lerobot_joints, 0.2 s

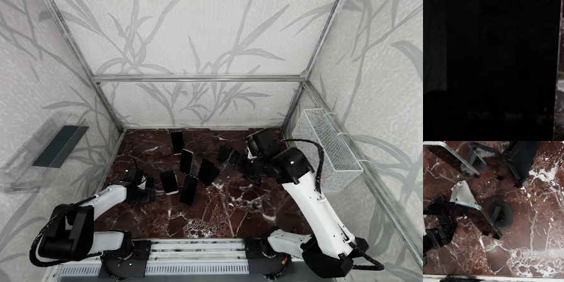R joints 32 69 95 -82 -8 56, 204 -151 333, 39 42 -82, -27 -80 -54, 93. L joints -6 77 31 -29 -1 -9, 234 283 16, 25 -1 -97, 5 -100 2, 93. Camera -123 -57 890, 64 -1 -76, -1 -100 0
{"right_j1.pos": 31.7, "right_j2.pos": 69.0, "right_j3.pos": 94.5, "right_j4.pos": -81.7, "right_j5.pos": -8.2, "right_j6.pos": 56.2, "right_grip.pos": 98, "left_j1.pos": -5.7, "left_j2.pos": 76.9, "left_j3.pos": 30.8, "left_j4.pos": -28.9, "left_j5.pos": -0.6, "left_j6.pos": -8.6, "left_grip.pos": 98}

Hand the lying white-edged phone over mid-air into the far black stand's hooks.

{"right_j1.pos": 31.7, "right_j2.pos": 69.0, "right_j3.pos": 94.5, "right_j4.pos": -81.7, "right_j5.pos": -8.2, "right_j6.pos": 56.2, "right_grip.pos": 99, "left_j1.pos": -5.8, "left_j2.pos": 77.7, "left_j3.pos": 31.0, "left_j4.pos": -28.1, "left_j5.pos": -1.6, "left_j6.pos": -9.4, "left_grip.pos": 99}
